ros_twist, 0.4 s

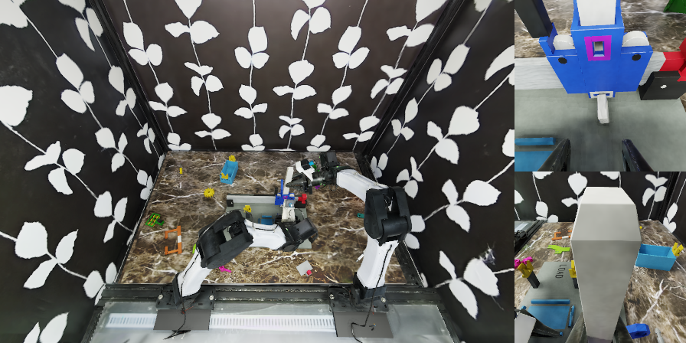R 387 -71 187, -2 97 -24, 100 2 -3, 16. L 301 -64 60, 83 -1 -55, -2 -100 -2, 43. Camera -124 59 883, 63 0 -77, 1 -100 1

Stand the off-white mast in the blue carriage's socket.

right_twist: {linear: {x: -0.003, y: 0.001, z: 0.000}, angular: {x: 0.01, y: 0.00, z: 0.00}}
right_gripper: {position: 0.040}
left_twist: {linear: {x: 0.000, y: 0.000, z: 0.000}, angular: {x: 0.00, y: 0.00, z: 0.00}}
left_gripper: {position: 0.044}
